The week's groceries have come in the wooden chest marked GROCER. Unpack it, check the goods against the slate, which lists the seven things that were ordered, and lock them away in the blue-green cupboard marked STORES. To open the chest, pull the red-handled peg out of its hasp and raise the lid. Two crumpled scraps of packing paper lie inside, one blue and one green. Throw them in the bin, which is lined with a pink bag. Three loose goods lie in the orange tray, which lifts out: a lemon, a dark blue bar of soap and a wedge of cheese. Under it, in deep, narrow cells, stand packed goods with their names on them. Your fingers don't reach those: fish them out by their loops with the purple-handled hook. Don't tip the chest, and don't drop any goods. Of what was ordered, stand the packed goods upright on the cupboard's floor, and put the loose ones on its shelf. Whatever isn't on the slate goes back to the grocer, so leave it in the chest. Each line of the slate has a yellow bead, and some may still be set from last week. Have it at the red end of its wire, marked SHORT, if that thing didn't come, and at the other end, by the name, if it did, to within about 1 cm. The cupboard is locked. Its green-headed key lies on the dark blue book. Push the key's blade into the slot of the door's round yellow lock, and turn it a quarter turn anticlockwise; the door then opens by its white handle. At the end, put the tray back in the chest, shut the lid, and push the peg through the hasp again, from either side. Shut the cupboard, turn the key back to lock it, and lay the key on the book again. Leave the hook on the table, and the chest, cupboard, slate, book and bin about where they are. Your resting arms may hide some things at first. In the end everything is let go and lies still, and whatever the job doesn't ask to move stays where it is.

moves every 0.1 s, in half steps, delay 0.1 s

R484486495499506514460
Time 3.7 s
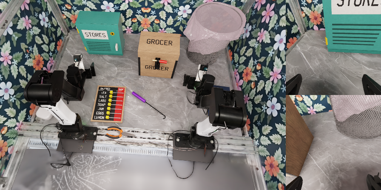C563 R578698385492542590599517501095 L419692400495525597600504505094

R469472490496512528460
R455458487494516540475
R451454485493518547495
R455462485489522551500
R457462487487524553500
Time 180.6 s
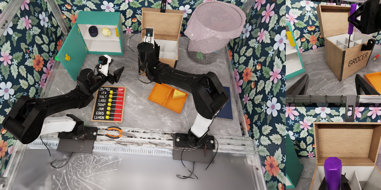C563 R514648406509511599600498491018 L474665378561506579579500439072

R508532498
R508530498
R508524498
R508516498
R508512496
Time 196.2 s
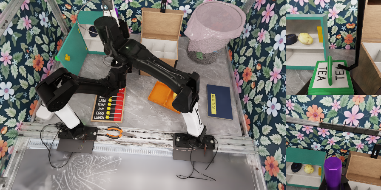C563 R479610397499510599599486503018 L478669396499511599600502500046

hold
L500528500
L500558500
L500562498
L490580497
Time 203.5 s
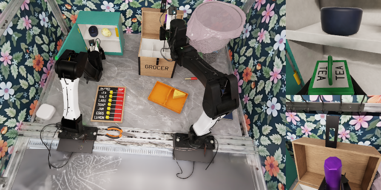C563 R534639422485516597599498516018 L427696440477509597597500523046

R500520504510502501490 L486510539
R500522506510502501490 L488512529
R498526508508502502490 L489512519
R498538508 L491510519
R498540508 L489510517
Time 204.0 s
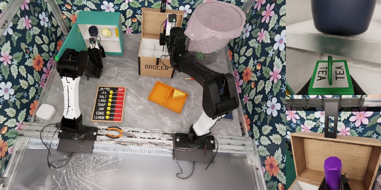C563 R534644422484513598599499516018 L427699444477510597597501523046

R498534508 L489510517
R500524506 L489508515
R498516506 L489502513
R500518506 L489498513
R498522508 L489496513
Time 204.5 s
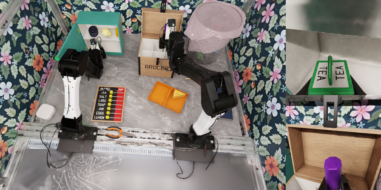C563 R534648422484512598599500516018 L427702444477512597597501523046

R498528506 L489498515
R498532506 L489500513
R500526506 L489494513
R500516506 L489494511
R500510506 L489494511
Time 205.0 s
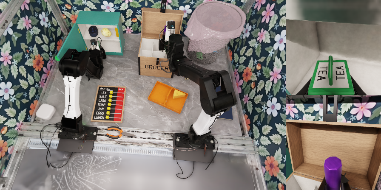C563 R534651422484512598599500516018 L427703445477512597597501523045

R500510506 L489494511
R500510506 L491494509
R500512506 L494494506
R500512504 L498496504
R500508502
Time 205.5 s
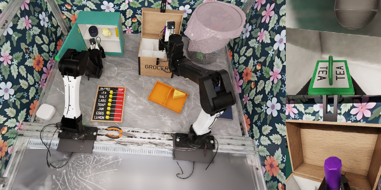C563 R534652422485511598599500515018 L425702446476510597597501524045

R500506502
R500506502
R500506500
R500506500
R500506500
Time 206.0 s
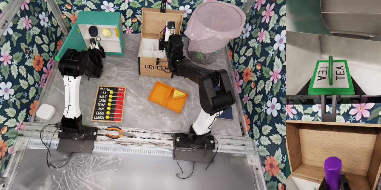C563 R534652422486511598599500515018 L425703446476511597597501524045

R502506500
R500506500
R500506500
R500506500
R500506500
R500506500498500504490 L500498500500502500514
R500506500497500510490 L500498500500502500514
R500506500495502514490 L500498500500502500510
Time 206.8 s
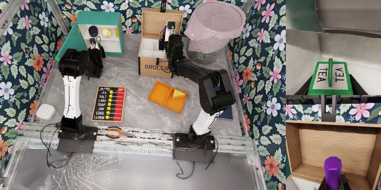C563 R534652422486511598599500514018 L426703446477511597597501523058

R500506500495502520490
R498506500495500518490
R496506500497498516490
R494506498497498512490 L506494470
R492504498497496510490 L512492441
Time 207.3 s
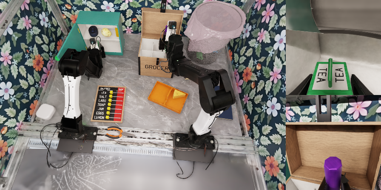C563 R535652423488511599599505512018 L426703446477511597597501523059

R494494498496496508490 L519486417
R494482498496496508490 L525476410
R492470498496496506490 L537458416506500500500
R490456499498496506490 L541442419510500497500
R492450496500496504490 L536440434512498497500
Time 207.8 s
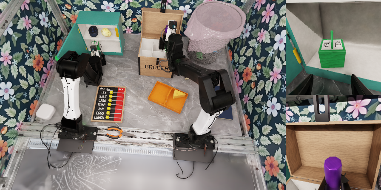C563 R535652423488513598599506511018 L430704430480516597598503520059

R492434494502496504490 L538438440512500497500
R492418494506496504490 L542444439510500497500
R490404493508496504490 L548446433506502498500
R493404490512496505490 L537456448506500498500
R491390489514496503490 L535458450504500498500
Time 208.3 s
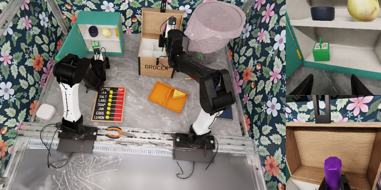C563 R535649424488518598599505511018 L441693419485511598599502515059

R489376485514496503490 L535466444502500498500
R487356487516496501490 L544466431
R487364483518494503490 L535474446498500498500
R487364479518494501490 L531476446498498498500
R487368477516496499490 L531482442494498500500
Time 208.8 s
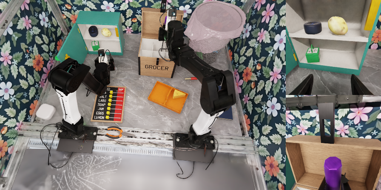C563 R534639425488518598599504511018 L450685410489508599599501511059

R485360479516496499490 L538480430494500500500
R487372479516496501490 L533484444
R491378479514496499490 L527486444494498500500
R493386478512498497490 L527492442492498502500
R491376479512498497490 L538486430492500502500
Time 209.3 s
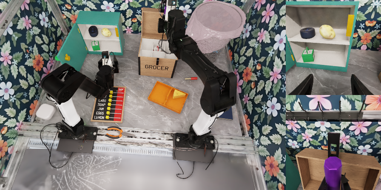C563 R532626425487517598599502513018 L459678401493507599600501507059

R489392481514498499490 L527490444494500502500
R489410483510498499490 L523492447492498502500
R489430487506498496490 L525496442492496504500
R489426489506498496490 L536488432492500504500
R491430489508498498490 L525492446494498504500
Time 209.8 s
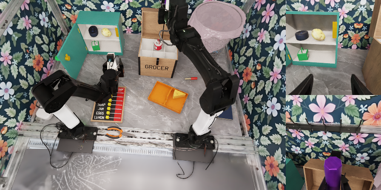C563 R530613424487515598599500513018 L470672390499507600600500501059

R493428486508498500490 L519490451494496504500
R495428486508498500490 L525486448494496504500
R495424488508498502490 L542474437496500502500
R495434486508498502490 L529474452
R481434485508502502490 L504490474496494502500
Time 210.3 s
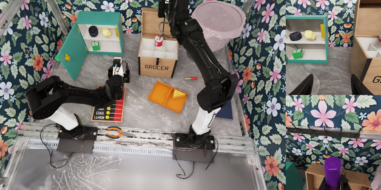C563 R530605425487515598599499513018 L479666379504507600600500496059

R465434488508504502490 L487506489496490504500
R443440487508508502490 L488508493496492504500
R435454484508510502490 L490504495498494502500
R438470472506512502490 L492504494
R446476463506512502490 L492502494
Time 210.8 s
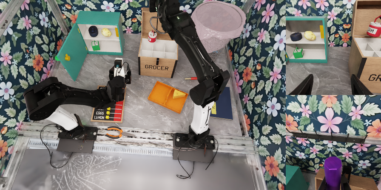C563 R518601424489515598599497511018 L478667379501509600600502499059

R453472455508512504490 L494502494
R459464450510512507490 L496502496
R461460444511510509490
R461462444511508511490
R460468442511506511490
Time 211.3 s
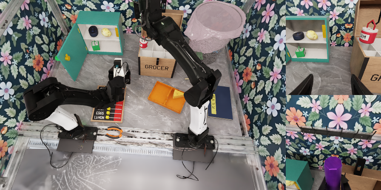C563 R505603416492516598599494509018 L477667378499509600600502501059

R462472442509506509490
R460474442509506509490
R462466442511506513490
R461472446511508513490
R457480451509508511490
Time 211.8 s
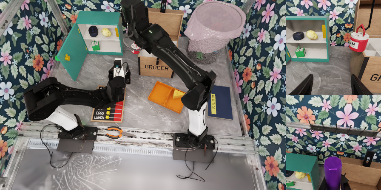C563 R494604406493515599599493509018 L477667378499509600600502500059

R455488459509510511490
R456492469507510512490
R468484476509510513490
R481470477511510515490
R491462477511510515490
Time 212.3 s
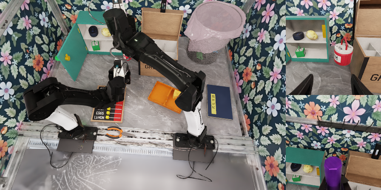C563 R483611401495516599599490506018 L477667378499509600600502500059

R491458479511508517490
R491460481511506517490
R491464483509506515490
R491466485509504513490
R491466485507504514490
